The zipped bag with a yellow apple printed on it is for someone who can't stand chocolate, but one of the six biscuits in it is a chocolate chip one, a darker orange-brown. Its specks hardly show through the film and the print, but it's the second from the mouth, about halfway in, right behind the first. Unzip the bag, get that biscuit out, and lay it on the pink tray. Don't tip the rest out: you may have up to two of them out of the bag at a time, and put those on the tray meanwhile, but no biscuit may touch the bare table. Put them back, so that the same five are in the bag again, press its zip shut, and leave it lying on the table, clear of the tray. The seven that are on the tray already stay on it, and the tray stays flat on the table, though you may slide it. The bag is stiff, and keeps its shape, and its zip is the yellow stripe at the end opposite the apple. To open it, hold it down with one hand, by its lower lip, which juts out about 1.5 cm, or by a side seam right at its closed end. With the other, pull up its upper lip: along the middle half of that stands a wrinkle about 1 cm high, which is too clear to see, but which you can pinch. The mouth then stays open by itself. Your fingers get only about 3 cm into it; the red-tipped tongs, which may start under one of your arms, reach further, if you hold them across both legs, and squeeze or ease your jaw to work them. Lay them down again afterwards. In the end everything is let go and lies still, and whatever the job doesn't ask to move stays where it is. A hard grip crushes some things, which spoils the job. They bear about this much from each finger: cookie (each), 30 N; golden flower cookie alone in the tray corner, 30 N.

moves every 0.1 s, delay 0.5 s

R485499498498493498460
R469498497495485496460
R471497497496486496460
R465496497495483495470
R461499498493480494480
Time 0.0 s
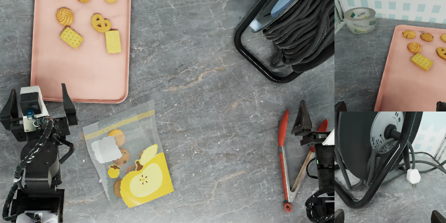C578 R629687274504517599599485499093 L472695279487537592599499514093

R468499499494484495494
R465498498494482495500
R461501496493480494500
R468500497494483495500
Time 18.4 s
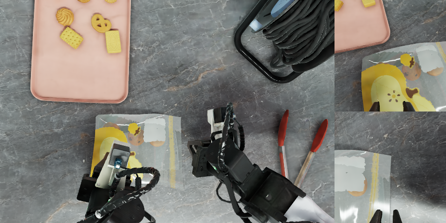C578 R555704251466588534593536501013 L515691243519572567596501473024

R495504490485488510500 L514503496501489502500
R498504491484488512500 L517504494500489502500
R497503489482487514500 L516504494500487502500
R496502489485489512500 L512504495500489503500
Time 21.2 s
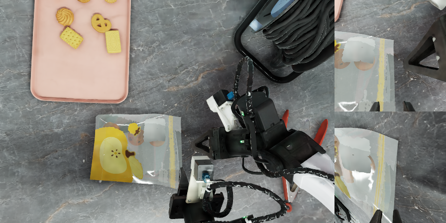C578 R556705249439579495579561502013 L549693236500572569600499501024

L498502499
L499502499
hold
hold
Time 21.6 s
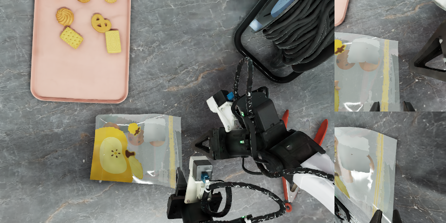C578 R556705249439579495579561501013 L549693236498572570600501502024

hold
R490509499500500500487 L499511507
R482516498500500500487 L497520512
R481518497 L498522513
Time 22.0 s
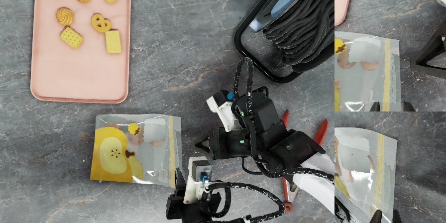C578 R556705249439579495579561502013 L548694236498572570600502502024

R484520499 L500522514
R488516502 L504518513
R489514504 L505517511499501498500
R490513502 L504515510
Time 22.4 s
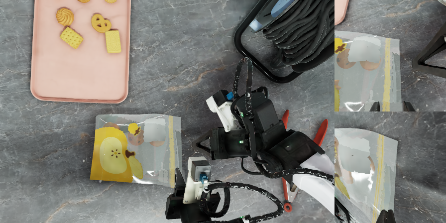C578 R555705249439579496579561502001 L548695236498572570600502502024

R494510502 L505511507
R497510501 L504510504
R498510501 L504510503
R498511501 L503511503
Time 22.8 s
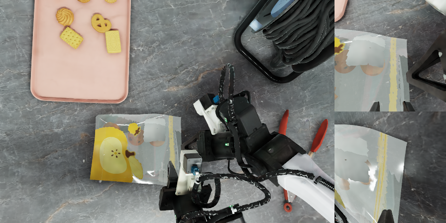C578 R550711247439579495579561502000 L546702240496571570600503503024

R498513500 L502513502
R499514500 L502513502
R499512500 L502512502
R500510500 L503508502
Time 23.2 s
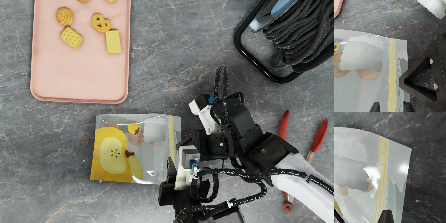C578 R548713248439579496579561502000 L546705241497571571600502503024

R501510499 L503506502
R502510498 L503504502
R502510497 L502504501
R502510497 L501504501
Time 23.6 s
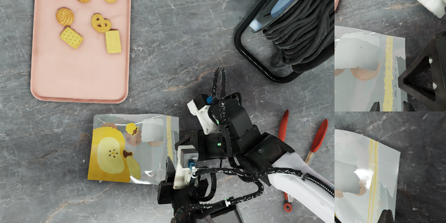C578 R548715248438579497579562502000 L546708241497571570600502503024

R503510497498499497500 L502504501
R503510497498499497500 L501504501
R504509496498500497500 L501503501
R505509496498500496500
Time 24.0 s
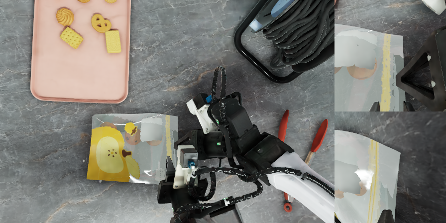C578 R547715249438578497578562503000 L546708242497571571600501503024

R505509496498500496500
R505509496498500496500
R505509496498500496500
R505509496498500496500
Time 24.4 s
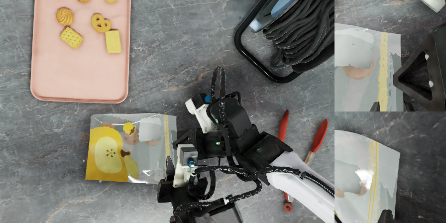C578 R546715249436577496577564503000 L546709242498572570600501502024

R505509496498500496500 L498500500500500500476
R505509496498500496500 L497500500500500500476
R505509496498500496500 L497496500500500497492
R505508496499500496500 L501492499499500492500
R505508497499500496500 L501486499499500488500
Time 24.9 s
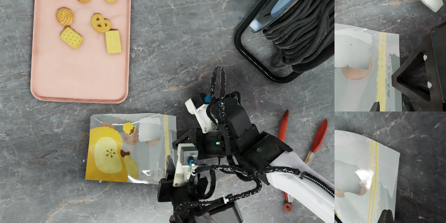C578 R546715249436577496577564503000 L547709242498572569600501502024

R505508497499500496500 L501481499499500486500
R506508497498500496500 L501475499499500483499
R508509498498501496500 L503469500500499479499
R515495498501504492500 L504470501500499480499
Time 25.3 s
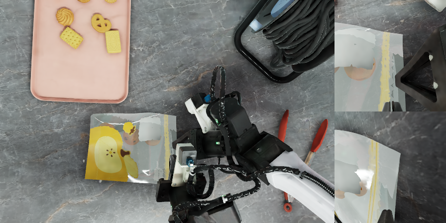C578 R546715249436577497577564503000 L545709242498572570600501502002

R522482497504506488500 L504475501500499483499
R528471497506509485500 L504480501500499486499
R537466494507510485500 L503485501501499490499
R538459496510510488500 L504488500501499492499
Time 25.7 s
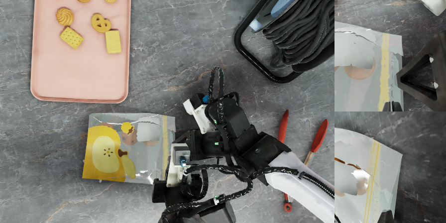C578 R545715248436577496576564504000 L544706242504573568600493501002

R533461499511509492500 L504490500501499493499
R535467498512509492500 L504490500501499493499
R538474497512510492500 L504490500501499493499
R539477495512509493500 L504490500501499493499
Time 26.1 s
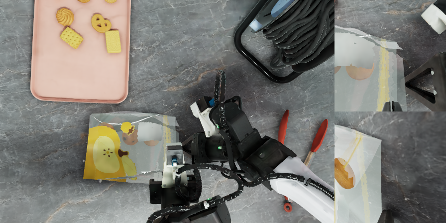C578 R553714246448586501586552501000 L544701242513573567598480502002

R539476497513509494500 L504492501501499494499
R539475499514510494500 L504494501501499496499
R540476500514510494500 L502497501
R541478499514510493500 L501498501
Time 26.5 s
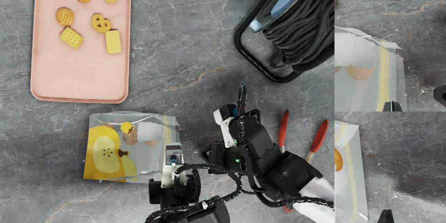C578 R565708243461591511592540498000 L544700242514573567598480502002

R543479499513510493500 L501498501
R542480498513510493500 L501499501
R543480498513510493500 L501499500
R544481497514509492500
